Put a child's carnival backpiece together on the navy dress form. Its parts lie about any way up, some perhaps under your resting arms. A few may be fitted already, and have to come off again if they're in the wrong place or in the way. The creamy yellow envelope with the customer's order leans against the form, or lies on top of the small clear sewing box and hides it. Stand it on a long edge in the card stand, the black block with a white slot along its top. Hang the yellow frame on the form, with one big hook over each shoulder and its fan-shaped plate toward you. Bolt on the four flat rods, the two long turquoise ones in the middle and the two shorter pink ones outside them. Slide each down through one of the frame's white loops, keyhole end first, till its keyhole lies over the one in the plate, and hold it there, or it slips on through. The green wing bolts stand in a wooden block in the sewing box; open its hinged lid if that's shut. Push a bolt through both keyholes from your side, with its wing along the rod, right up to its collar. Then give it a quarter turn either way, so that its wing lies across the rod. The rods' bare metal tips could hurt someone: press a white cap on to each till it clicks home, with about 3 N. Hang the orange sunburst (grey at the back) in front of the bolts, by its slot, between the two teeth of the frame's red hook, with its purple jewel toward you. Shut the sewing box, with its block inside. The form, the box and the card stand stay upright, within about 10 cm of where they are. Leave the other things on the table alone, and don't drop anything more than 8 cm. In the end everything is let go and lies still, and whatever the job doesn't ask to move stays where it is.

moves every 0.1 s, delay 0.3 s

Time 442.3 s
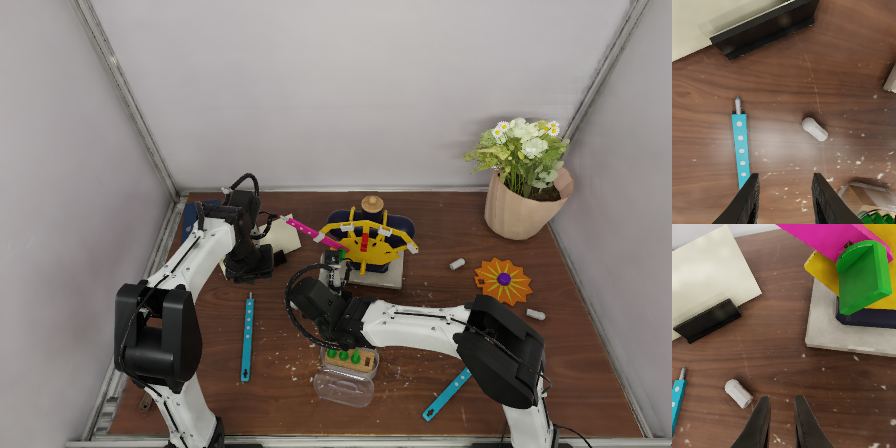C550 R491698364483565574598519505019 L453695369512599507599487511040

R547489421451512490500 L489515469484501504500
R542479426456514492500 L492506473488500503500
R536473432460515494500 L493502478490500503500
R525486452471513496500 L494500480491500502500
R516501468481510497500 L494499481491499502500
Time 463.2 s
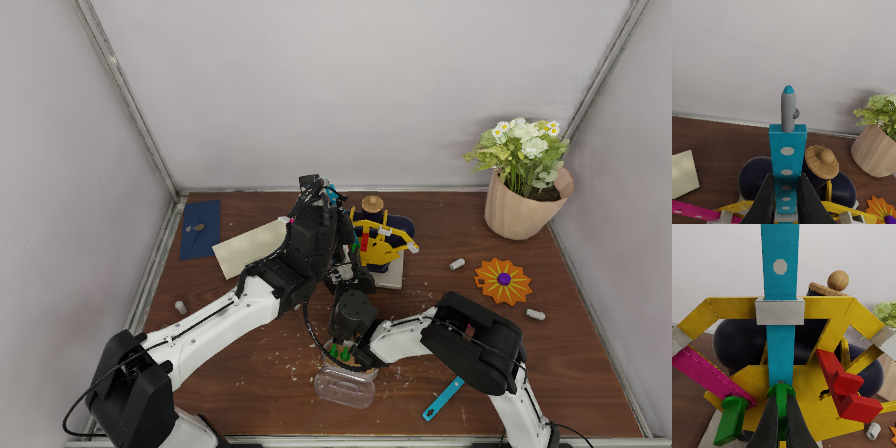C550 R510678379515500599594469486006 L499645385522522595594469486018

R501501505
R501501505
R501501504
R501501502
R502500502
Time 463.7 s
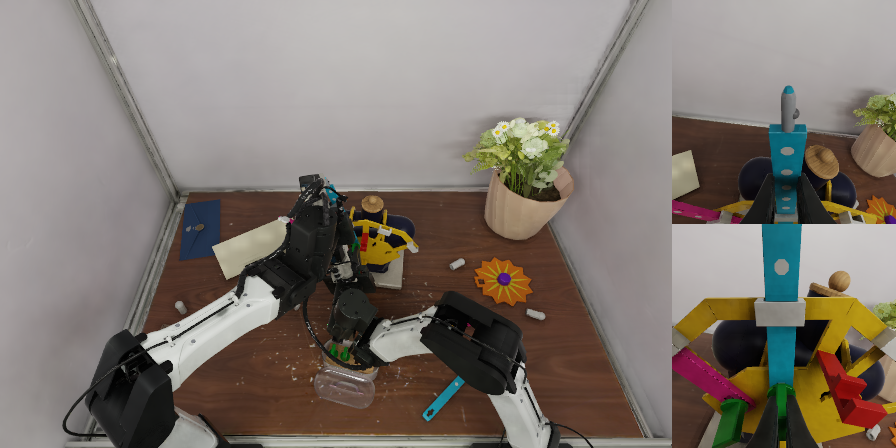C550 R510678380515501599594469486006 L499645385522522595594469486018

R502500502
R502500502
R501501501
R501501501
hold
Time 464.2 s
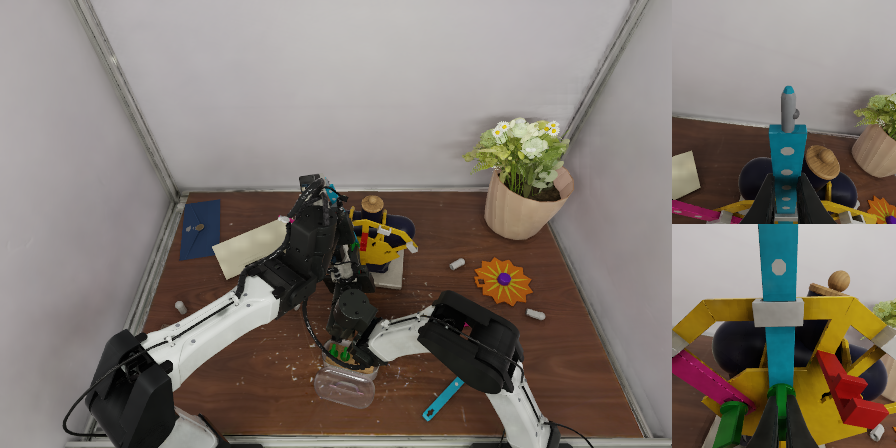C550 R509678380515500599594471485006 L499645385521522595594470486018

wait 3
R501501501501500506495
R501501501502500513495
R501501500504499529495
R501501500507499542495
R501501500509499555495
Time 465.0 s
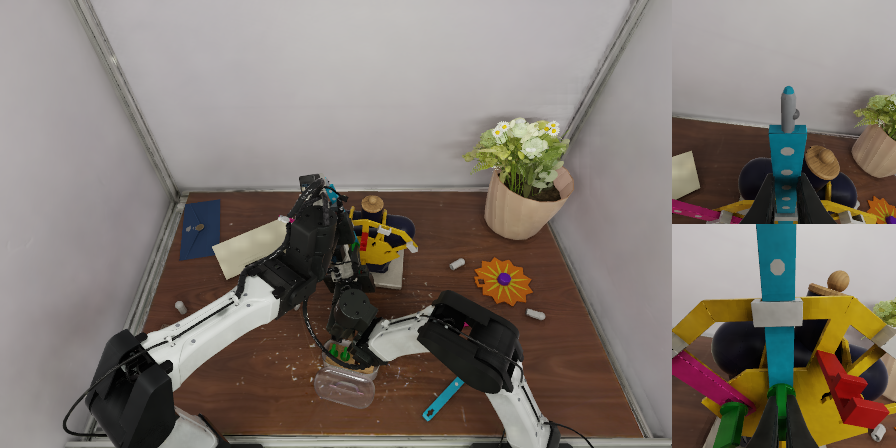C550 R510678381515499599595473485006 L499645385521522595594470486018

R501501500510499564495
R501501500511499570495
R501501500512499573495
R501501500511499570495
R501501500511499567495
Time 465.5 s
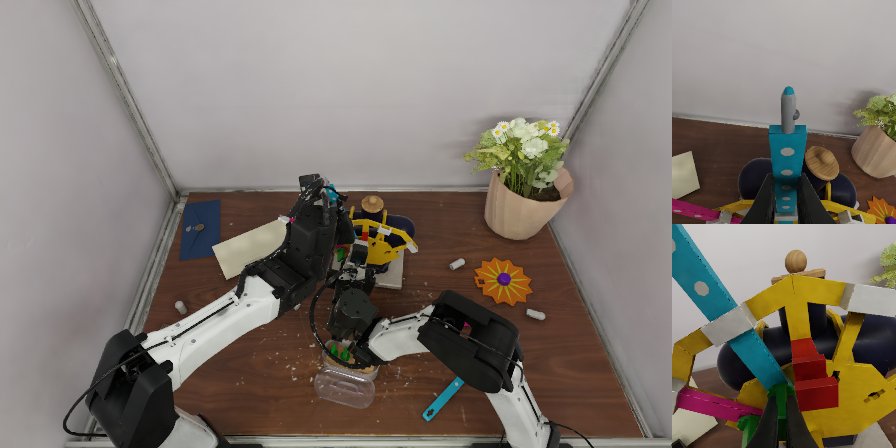C550 R510678381515499599595527485006 L499645385521521595594469486018

R501501500509499555495
R501501499507499543495
R501501499505500528495
R501501500503500517495
R501501500501500510495
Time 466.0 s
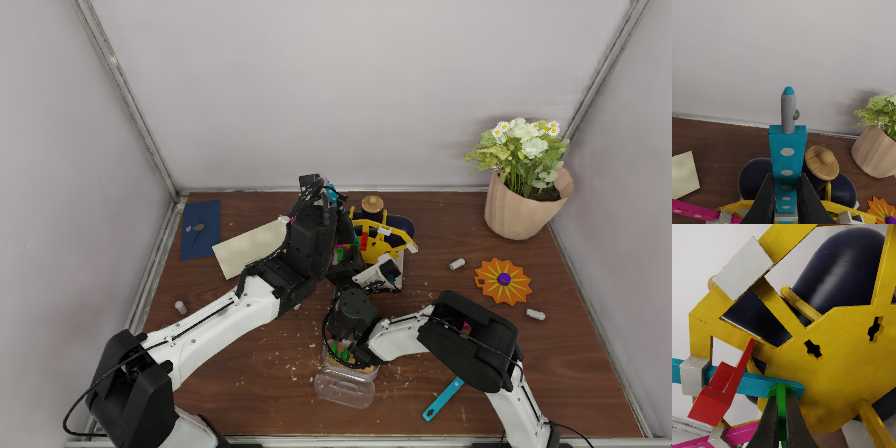C550 R510678381516499599549587493006 L499645385521521595594469486018

R501500499500500505495
hold
hold
hold
hold
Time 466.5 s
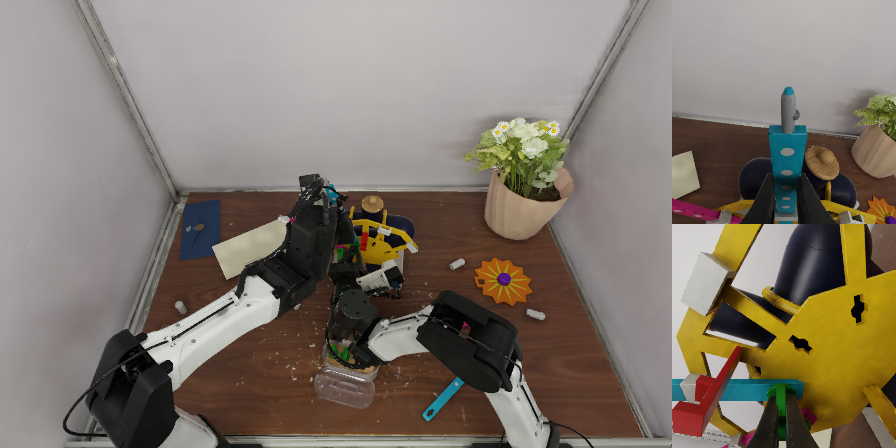C550 R510678381516499599531595496006 L499645385521522595594469486018

R501500500499500499514
R501500500499500499514
R501500499499500499511
R497500496 L499498500
R498501497
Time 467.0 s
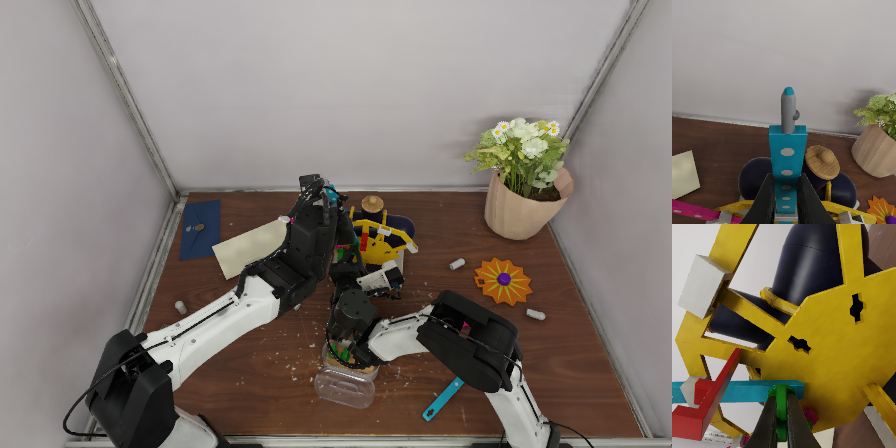C550 R510678381516499599529596496008 L499645385521522595594470486018

R498501497
R498501497 L499498500501500499517
R498501497 L499498500501500499517
R498501497 L499498500501500499514
R499501498 L499498500
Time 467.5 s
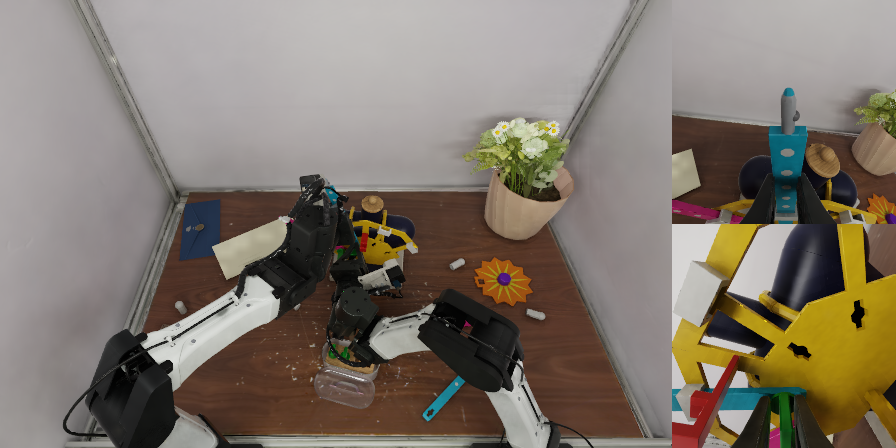C550 R511678382517500599530595495019 L499646385522523595594470486018

L500498500
hold
R502499494501501500500
R503498490501503501500 L500498500
R501498479 L497498497501499500500
R496498469500501500500 L495499494500498500500
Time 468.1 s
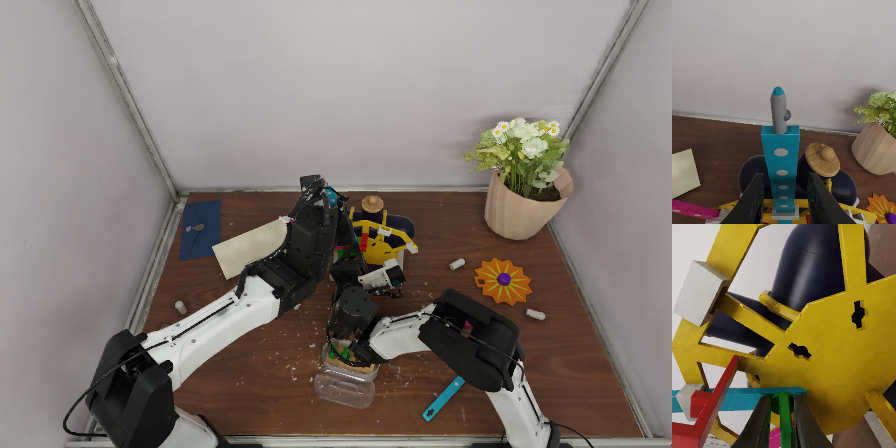C550 R511678382517500599530595495019 L499646385522523595594470485033

R490509464495494490521 L492498483
R486518466491488481521 L490496474499498501500
R501527480485484472511 L492512461491501505485
R514534493480481467500 L493529455483504509485
R529543500473480467500 L496556457471506514492
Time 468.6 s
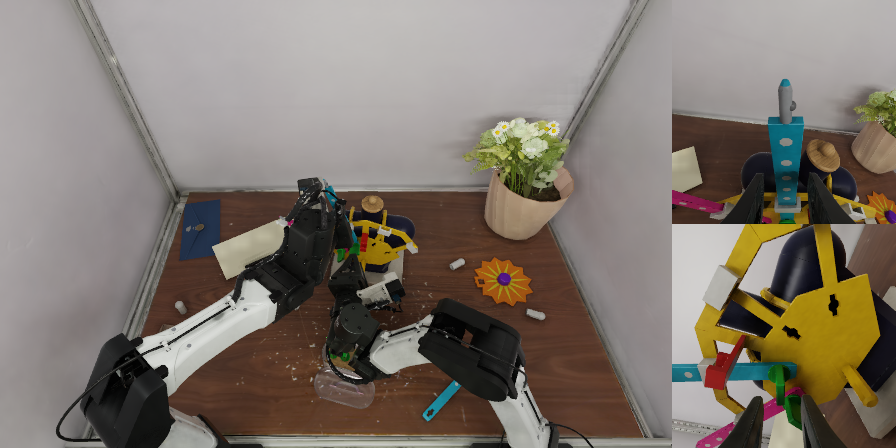C550 R510679372515501599533594494034 L498646382522522595594470485033

R539552505468481469500 L497576460461508518500
R548563498461483472500 L498583458454509521500
R554572489455484473500 L499578454452509521500
R561571474449487477500 L497567445451509521500
R566567462446489481500 L492560437451509521500
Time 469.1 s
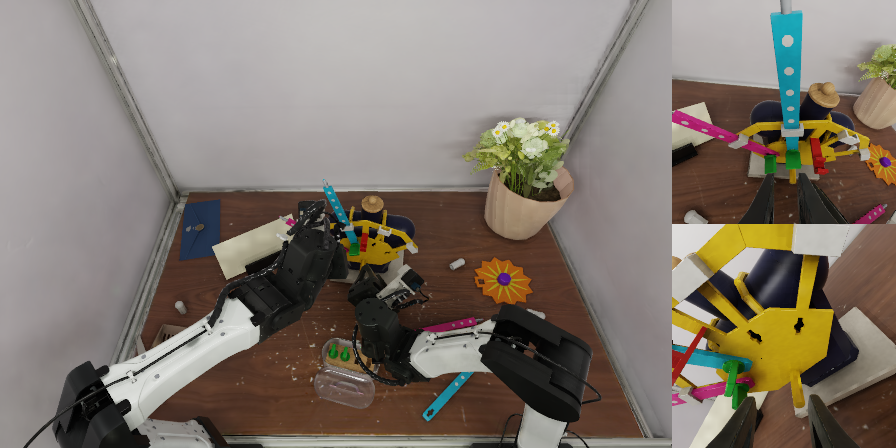C550 R519685369501520598562577484039 L497653368526541588595474484019

R569558447443492487500 L488549430451508522500
R569550437442495491500 L484541427451508522500
R563536427441497497500 L489535434455507520500
R556521423442499502500 L492532442460507518500
R546505420444501509500 L493535457470504515500
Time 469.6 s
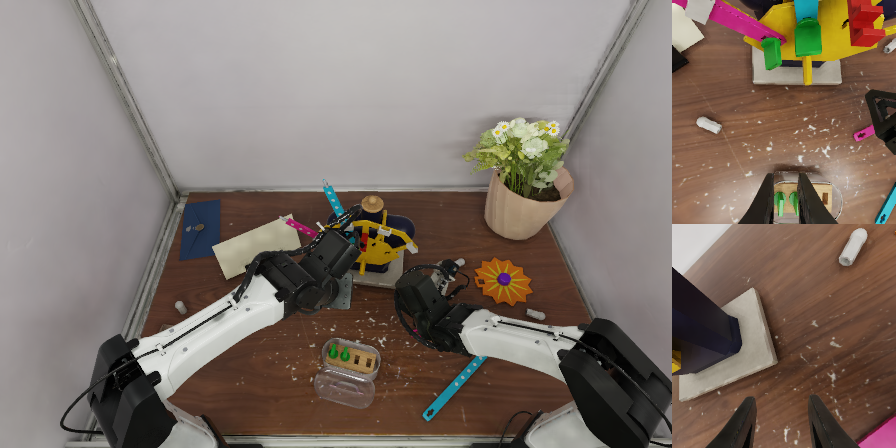C550 R545703365501567574580543459039 L498675352521585549597487482019

R539494417445502513500 L493538469478502512500
R529484427451504519500 L490531478486501510500
R521476439458507523500 L487526482489500509500
R512488460470507520500 L490517487492500507500
R506504476480507515500 L493510491494500506500
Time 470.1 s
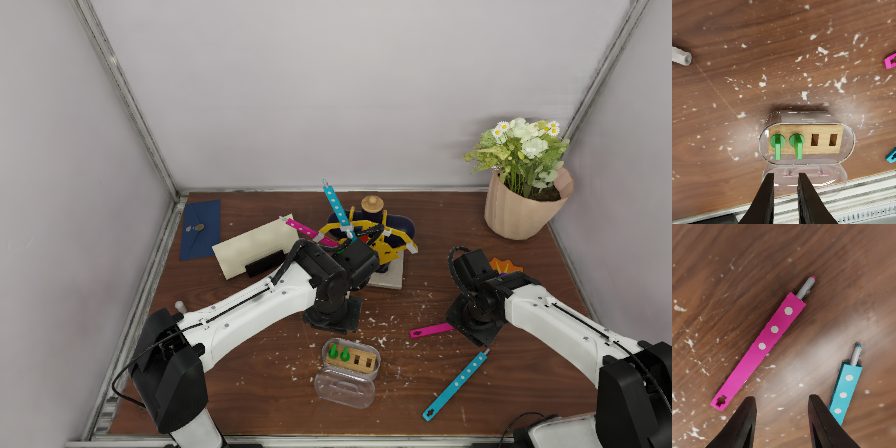C550 R570708344500598518575512435039 L499687336509599511597494477019

R499514480485502509500 L494508493495500505500
R495515482488499506500 L494508493496500506500
R495511485491498503500 L493508493496500506500
R497508489493498502500 L493508493496500506500
R498506492494499502500 L493507494496499506500
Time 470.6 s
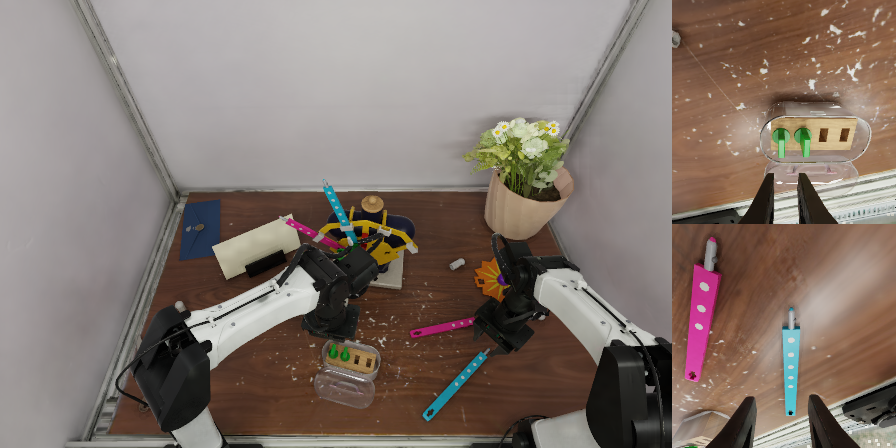C550 R578704332481597489563504423039 L498692333506600505597495477019

R499506493494499502500 L493504495497499505500
R498506493494499501500 L495501496498499503500
R498506493494499501500 L497499498
R499504494495499501500 L498499500
R500502495496499501500
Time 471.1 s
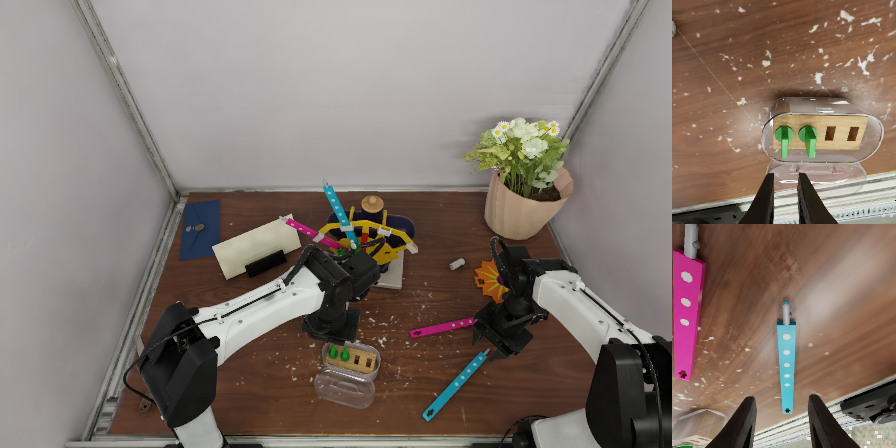C550 R578705331479597487564503423039 L497694332502600501597498477019

R500501496
R500500497
hold
hold
hold
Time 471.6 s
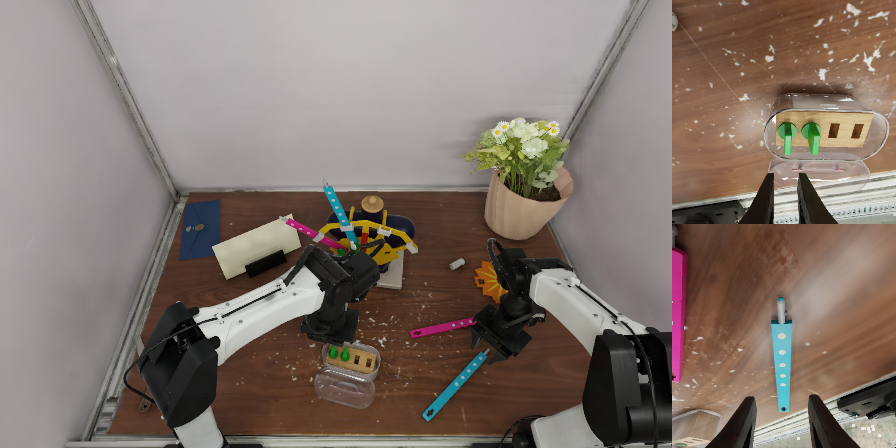C550 R577707329479596482565500424039 L496694331501600500597499477019

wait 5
R499503506503501500500 L504501503502501498500
R498506511505502500500 L508504506503502496500
R495517511506502500500 L508511505503503496500
R492526508505502500500 L507516503503503497500
R490532500502501500500 L506520502502503497500
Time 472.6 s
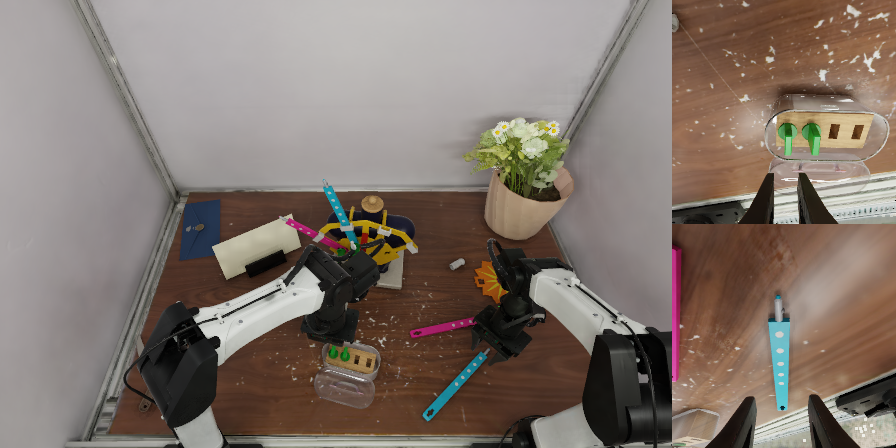C550 R577707329479596481565499424039 L496694331501600501597499477019

R489533497501500500500 L506521503502502497500
R491525497501500500500 L506522502502502498500
R494517498501501500500 L505522502
R496508503 L503519500500502500500
R496504504 L502515500
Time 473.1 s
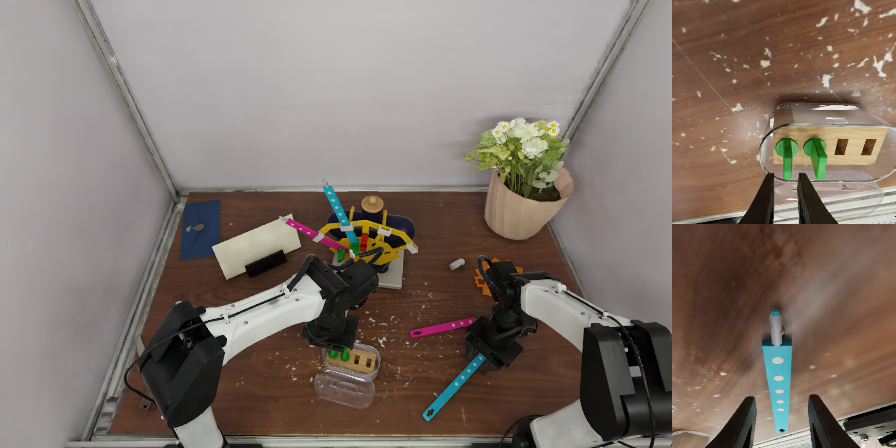C550 R576717327479596480565499424039 L497701332502600502597498477019

R497503504 L503510500
R497503502 L502508500
R497503502 L502507500
R497503501 L502507500
R498502501 L502506499
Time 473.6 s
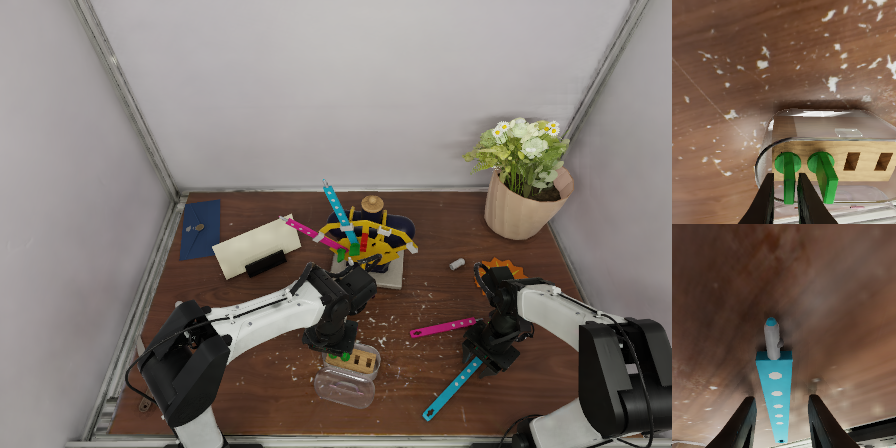C550 R575719326479596481565499424039 L496706332503600503597498476019

R499501501 L501506499
L501505499
L501504499
hold
hold
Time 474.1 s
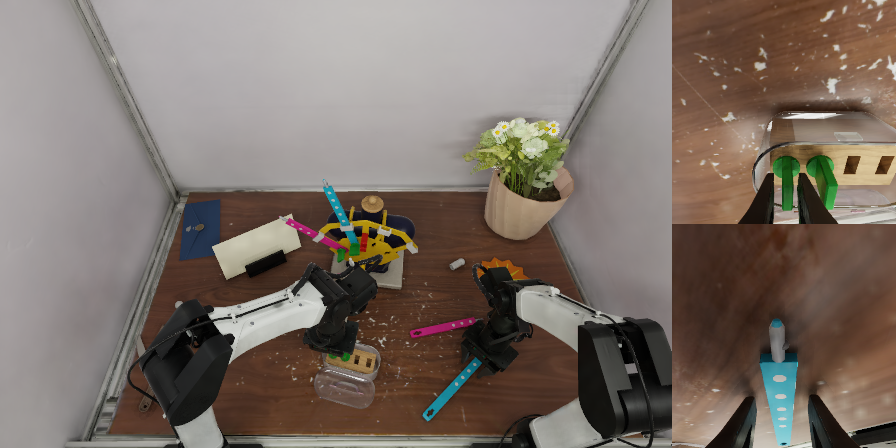C550 R574720327479596482564500423039 L497707332503600502597498476019

hold
hold
R499500499499500500461 L499500500499500500482
R499500499500500500461 L500500500499500500482
R499500499500500500484 L500500500499500500495
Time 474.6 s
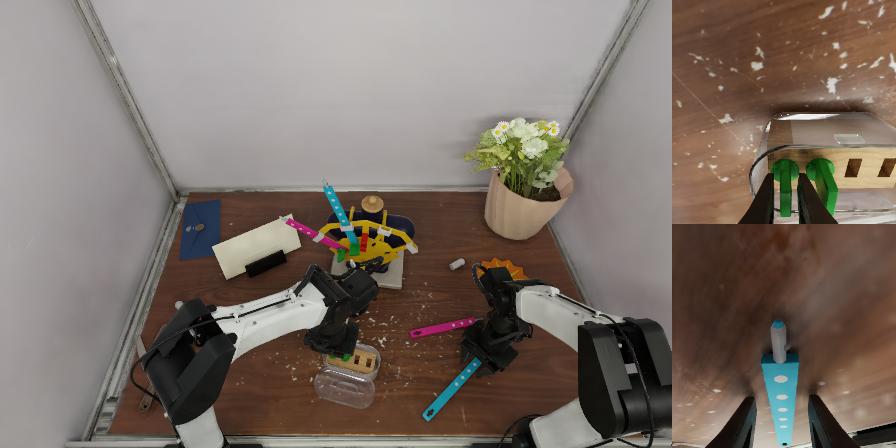C550 R574720327479596482564500423039 L497707331503600502597498475019

R500500499500500500483 L500500500499500500495
R500500499500500500483 L500500500499499500495
hold
R500496493497500500490 L497496496498500502495
R501491488495500500490 L493492493496500503495
R502479494498499498490 L492480493497500504495
R503467502502498497490 L492468494497499503495
R498449528517493494490 L500456514509498500495
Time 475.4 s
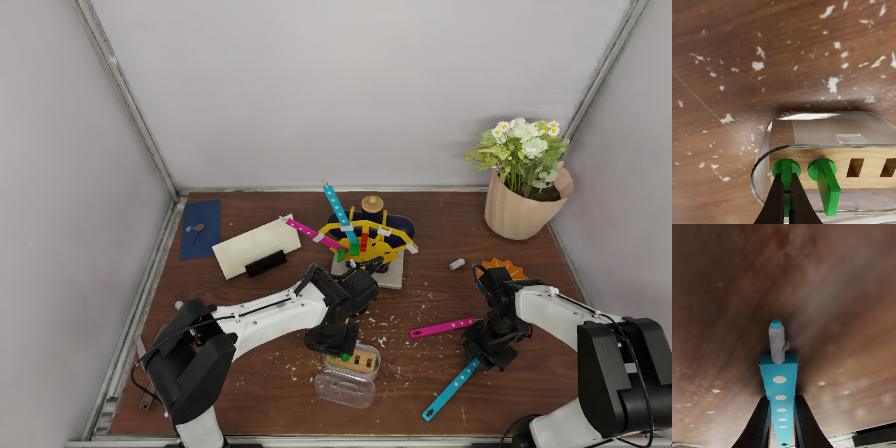C550 R574720326479596481564499423018 L497707331502600502597499474006

R495438548529488492490 L504451533521497497495
R490430557537484489490 L506455553536497494495
R488427559541484487490 L507459567548497492495
R486424557542484485490 L514466570554499491495
R486421557543485485490 L520472568556502492495
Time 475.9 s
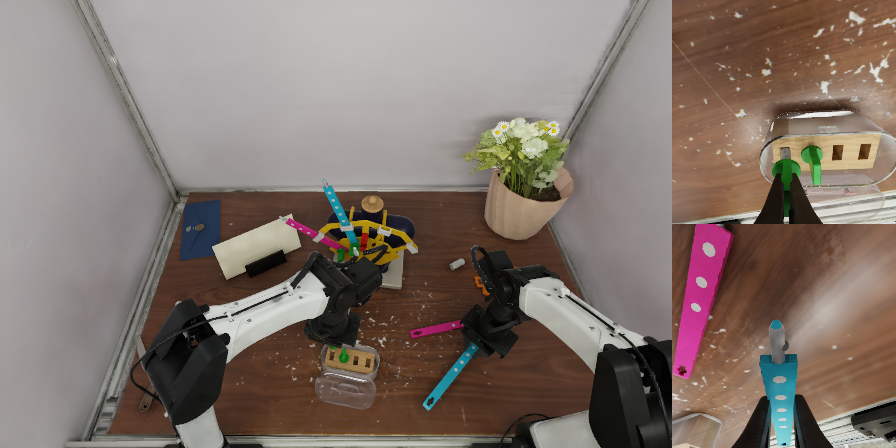C550 R572708331482598491569506428018 L497699333500600504597501474006

R485415558544488484490 L530471559555504493495
R485410558545490485490 L536465554555505492495
R484404556545493485490 L538455545553505491495
R485400554545496486490 L537449538551504490495
R485396551544499487490 L532447528548502490495
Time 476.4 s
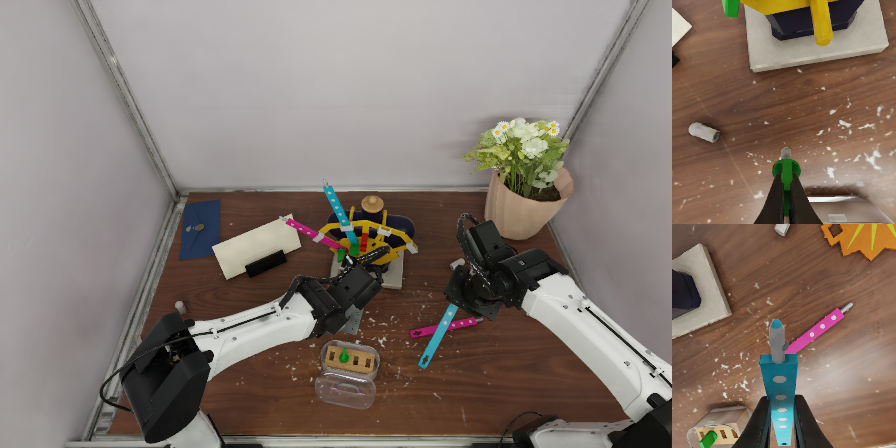C550 R562680351493592538587524457018 L501696353506582557595512472006

R485396549543502488490 L529448520545501490495
R486394546541505490490 L522450512542499491495
R486392542541508492490 L517448506540498490495
R485389537541510498490 L510446502537497489495
R484389532541511503490 L505446498535496489495
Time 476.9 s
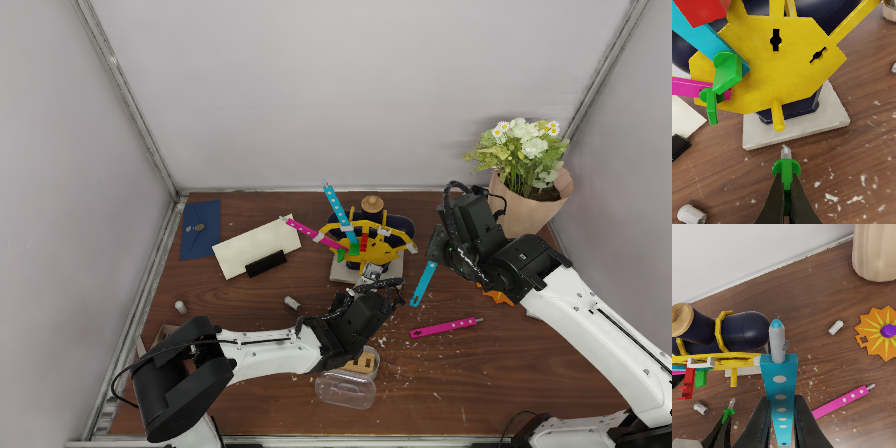C550 R551650366498567575594526479018 L513690361517544588592524470006

R486423523531509505490 L502454500529497490495
R488456515522507505490 L501465501524497492495
R495481508514506503490 L499473510517497493495
R499493506509505502490 L499479517511497494495
R502489506507504502490 L498479518508497493495
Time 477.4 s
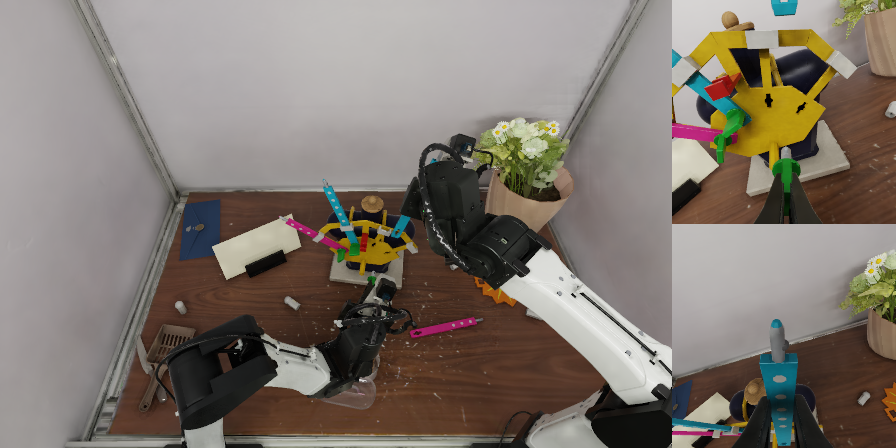C550 R540622377503534594595529487018 L518684361520511597592533478006

R504482505508504503490 L498476518507497492495
R504479504508504504490 L499477511506499492495
R504479504508504504490 L501479506505500492495
R504480504507503503490 L501481503505500493495
R504480504507503503490 L501481503504500493495
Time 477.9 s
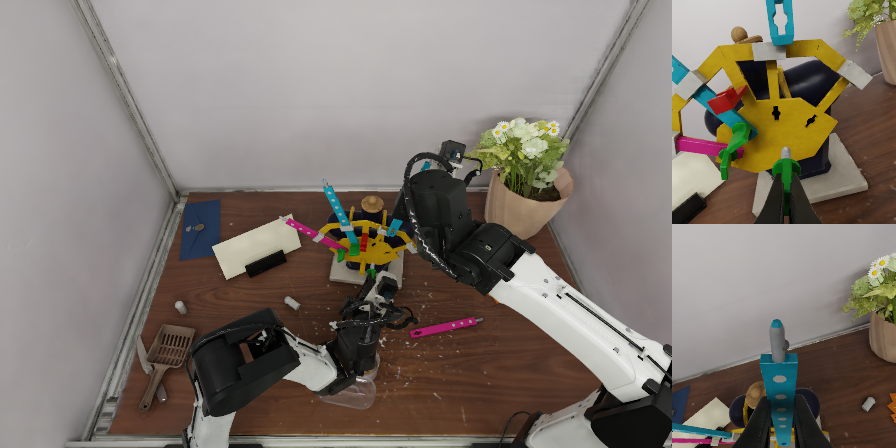C550 R538625378504532595595528486018 L518683366516503599592536484006

R504482503506503503490 L501482503504500493495
R503485503505502503490 L501482503504500493495
R502488502504501503490 L501483503504500493495
R501491501503501502490 L500487502503500495495
R501494500 L500492501502500497495
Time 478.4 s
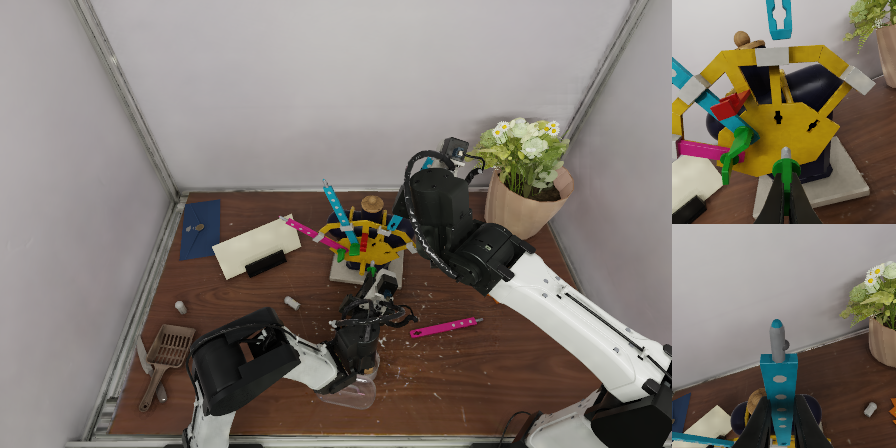C550 R539623379506528596595529485018 L518682366516501599592535484006

R501497500 L500496500
L500497500
hold
R500502500
hold
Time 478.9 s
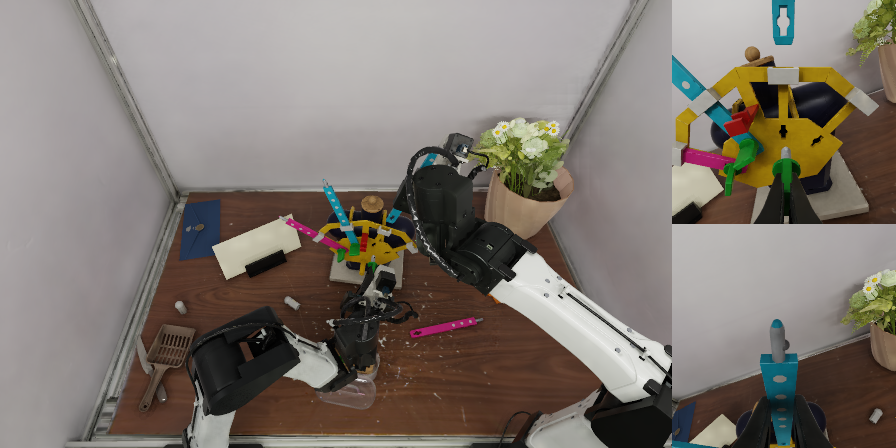C550 R539619379507525597594532485018 L518678367516497599594531485006

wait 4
R500502500
hold
hold
R499502499
R499502499
hold
hold
hold
R499502499
R499503498500500501490
R497506498
R496509497
R496508497
R496505497501500501490
R499498497502500502490
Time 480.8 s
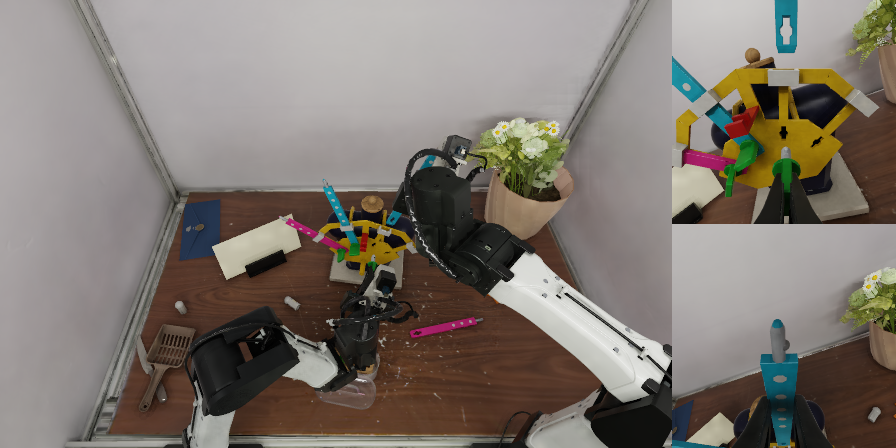C550 R539621379507526596594531485018 L519678367516497599594531485006

R499497497
R499497497
R499497497
R499497497
R499497497
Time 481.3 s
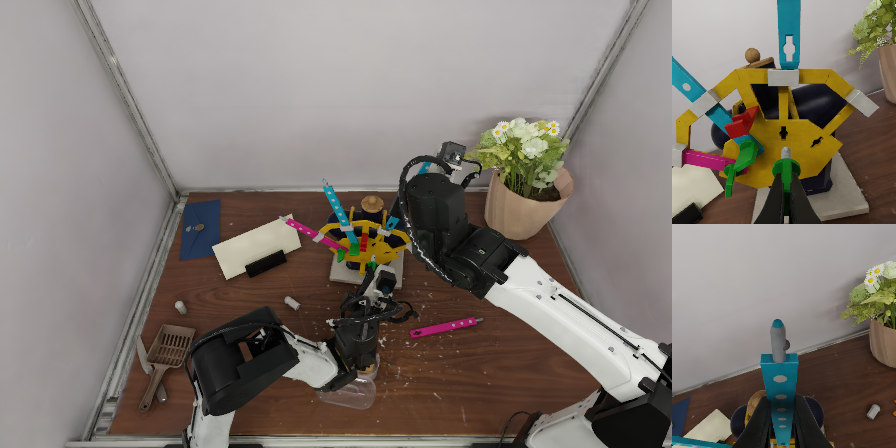C550 R538624379507527596594530485018 L519678367516497599594531485006

R499498498
R500498499
R500498499
R501498500
R501498500
R501498500
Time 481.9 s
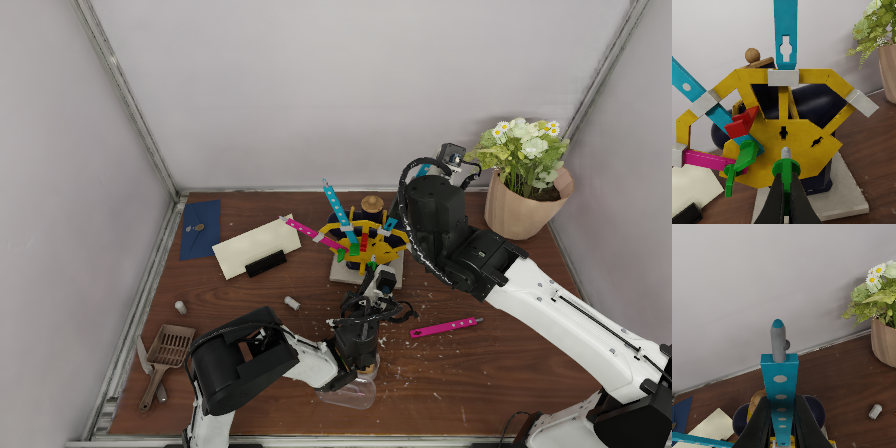C550 R538624378506526596594530486018 L519678367516497599594531485006

R501498500
R501498500
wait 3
R500498501
R499499501
R498500501501501501490
R498501502
R498504502
R497507501
R497510501
R498508500
R498506500
R498506500
R498507500
